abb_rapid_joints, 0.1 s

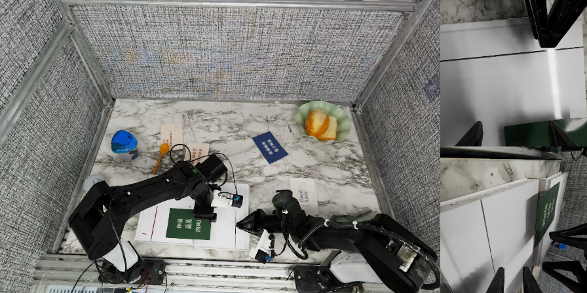R joints 43 78 13 27 -37 -113, 144 -36 59, 6 86 -50, 5 50 87, 18. L joints -45 91 60 -48 15 49, 184 54 80, -7 -31 -95, -99 11 4, 61. Camera -132 24 933, 56 2 -83, 4 -100 0
T_ROB_R: MoveAbsJ [43.4,77.8,13.3,27.1,-36.5,-113.1], vmax, fine, tool0;
T_ROB_R: g_MoveTo 17.9;
T_ROB_L: MoveAbsJ [-44.8,91.4,59.7,-48.1,15.5,49.2], vmax, fine, tool0;
T_ROB_L: g_MoveTo 61.1;

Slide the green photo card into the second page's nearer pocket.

T_ROB_R: MoveAbsJ [42.9,79.8,11.8,31.2,-38.1,-113.6], vmax, fine, tool0;
T_ROB_R: g_MoveTo 19.9;
T_ROB_L: MoveAbsJ [-50.7,85.7,57.7,-48.0,12.3,39.1], vmax, fine, tool0;
T_ROB_L: g_MoveTo 61.7;
